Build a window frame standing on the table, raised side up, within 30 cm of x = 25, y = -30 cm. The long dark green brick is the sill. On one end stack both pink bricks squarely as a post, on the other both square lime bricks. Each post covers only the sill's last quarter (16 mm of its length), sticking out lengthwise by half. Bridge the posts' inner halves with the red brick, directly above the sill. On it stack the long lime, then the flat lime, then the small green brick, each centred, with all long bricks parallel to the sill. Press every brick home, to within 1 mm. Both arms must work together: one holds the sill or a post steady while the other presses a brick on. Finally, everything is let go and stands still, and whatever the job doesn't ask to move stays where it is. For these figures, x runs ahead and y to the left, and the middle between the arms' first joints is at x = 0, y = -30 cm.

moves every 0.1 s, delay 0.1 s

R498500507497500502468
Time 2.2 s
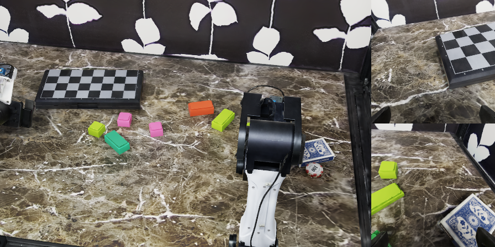C542 R556722479540545580592486463093 L391719511510542590597514482093

R496500514495499504468
R493500528490499507484
R488503536486498511500
R487509529485498511500
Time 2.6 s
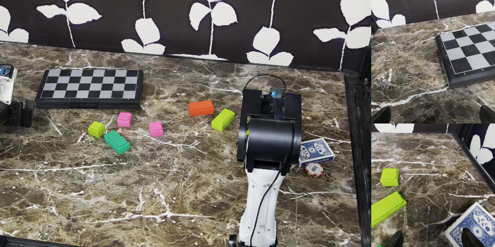C542 R556718488537549579592488464062 L391719511510542590597514482093

R486515525481498512500
R485520523478498513500
R485517523479498512500
R485515519481498511500
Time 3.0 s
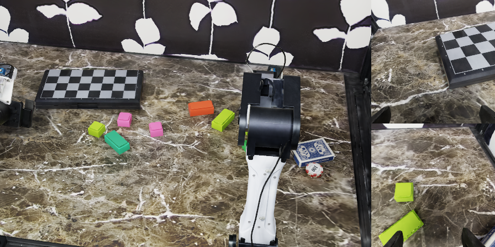C542 R553718501529563572594494467062 L391719511510542590597514482093

R486517512482499510500
R488516510483499509500
R489514508485499508500
R490512505487499506500
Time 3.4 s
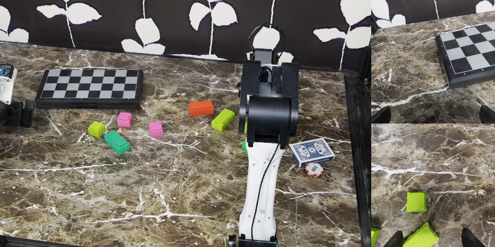C542 R551720507523573564595497469062 L391719511510542590597514482093

R491510502490499505500
R492510501491499504500
R492508502492499504500
R493506505493500504500
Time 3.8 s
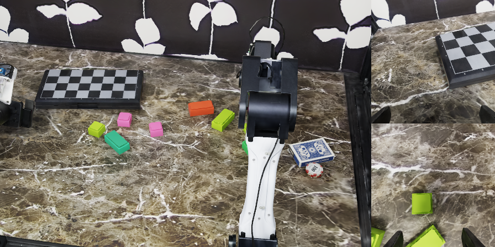C542 R550721509520578559595498470062 L391719511510542590597514482093

R493506505493500504500
R493506504493500504500
R493507501494500503500
R494506499495500502500
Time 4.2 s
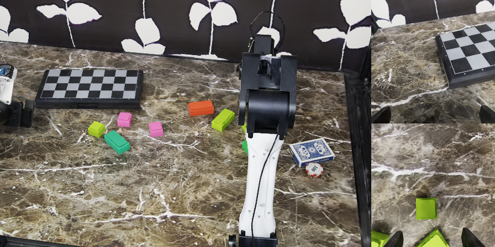C542 R549721512518581556596500470062 L391719511510542590597514482093

R495506497496500501500
R496505498497500501500
R496504499
R496504500
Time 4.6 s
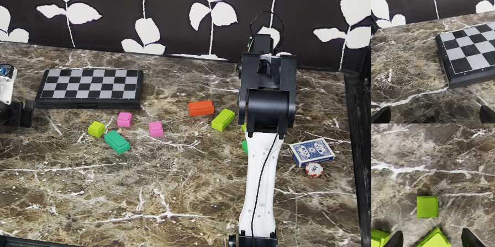C542 R549721511517582555596500470062 L391719511510542590597514482093

R497503500
R498502500
hold
hold
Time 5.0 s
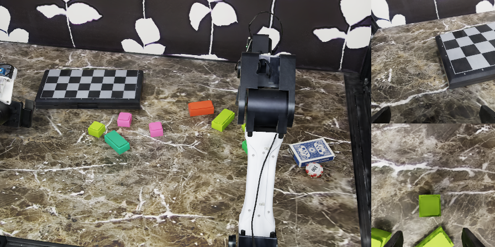C542 R548722511517583553596500470062 L391719511510542590597514482093

hold
hold
R502507505500500500493
R504513510500500500493
R506518513
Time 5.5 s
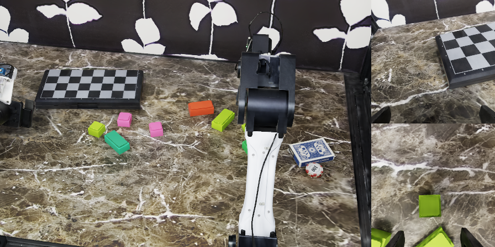C542 R548724512517583553595500470056 L391719511510542590597514482093

R507517514
R507510512
R506505512504500499500
R506502512504500499500
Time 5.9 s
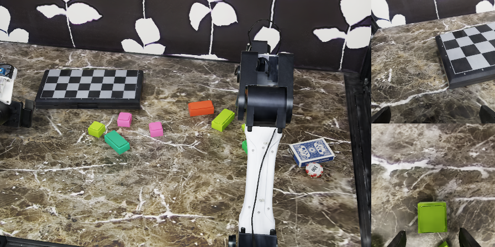C542 R548730514516584551596500471056 L391719511510542590597514482093

R506501510504500499500
R507502509
R507503508
R507504508
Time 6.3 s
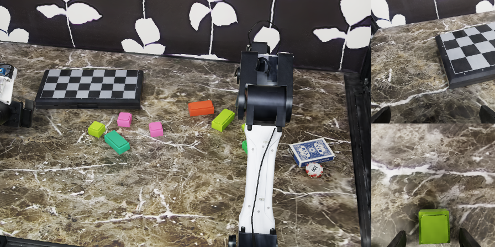C542 R548732516516584552596500471056 L391719511510542590597514482093

R507505508
R507505507
R507503506
R507500505
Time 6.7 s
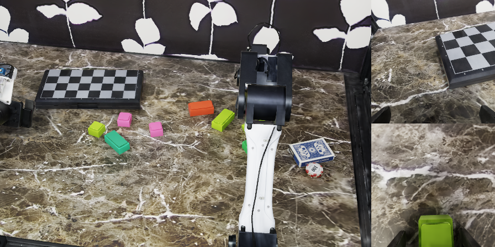C542 R548734517516584553596500471056 L391719511510542590597514482093

R507499504
R507499503
R507499503
R507499502
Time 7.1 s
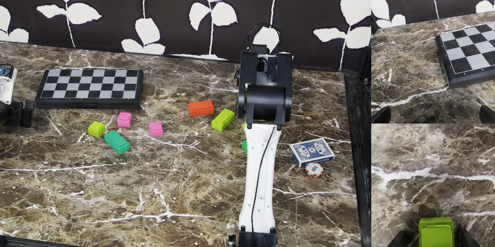C542 R548734518516583553596500471056 L391719511510542590597514482093

R506499502
R503499501
hold
hold
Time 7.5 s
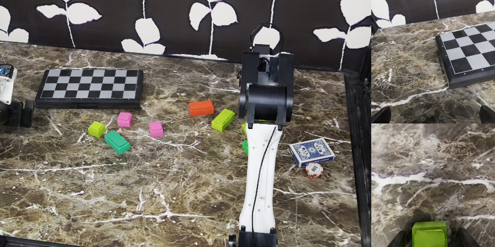C542 R550734519517582554595500470056 L391719511510542590597514482093

hold
hold
hold
R499501499499500500460
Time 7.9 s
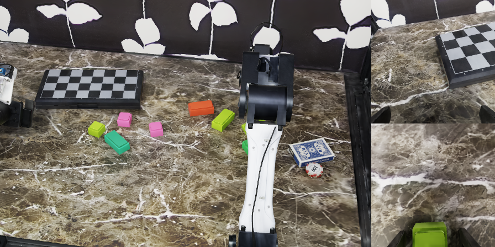C542 R550734519517582554596500470056 L391719511510542590597514482093

R499501499499500500460
R499501499499500500463
R500501499499500500470
R500501499499500500470
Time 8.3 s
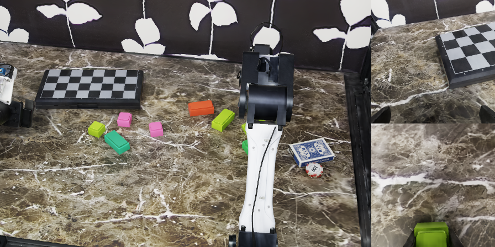C542 R550734519517582554596500470030 L391719511510542590597514482093

R499501499499500500470
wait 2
R500494499
R500488499
R500469499500497500490
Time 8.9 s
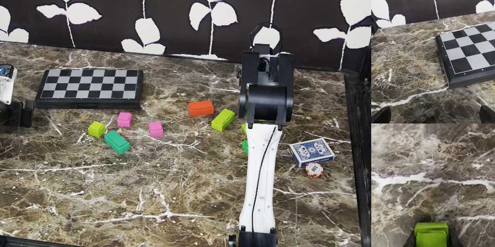C542 R550734518516583553596500470030 L391719511510542590597514482093

R500451500501493500490
R488443494503487500490
R479438488504483500490
R468452480505483500490
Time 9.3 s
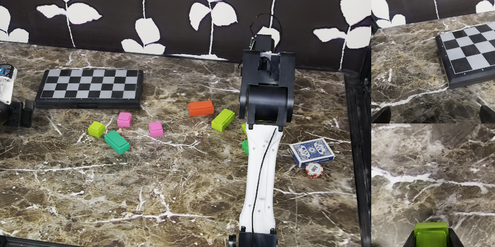C542 R548723517512584553598499479030 L391719511510542590597514482093

R461473475503483500490
R455493470501484501490
R463498480501487501490
R466493483504489501490
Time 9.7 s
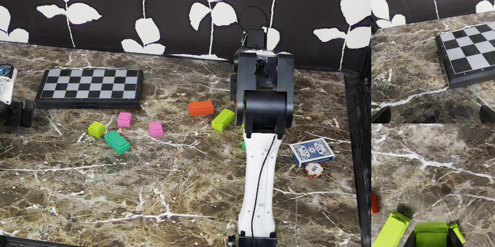C542 R537721508503585552600500494030 L391719511510542590597514482093

R466486485506489501490
R461484481507487501490
R467482487507489501490
R467485487507489501490
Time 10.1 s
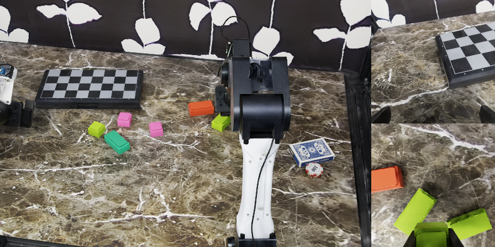C542 R527722502497585552600500505030 L391719511510542590597514482093

R466488485507489501490
R460490480506488501490
R467488485506489501490
R468487486507490502490
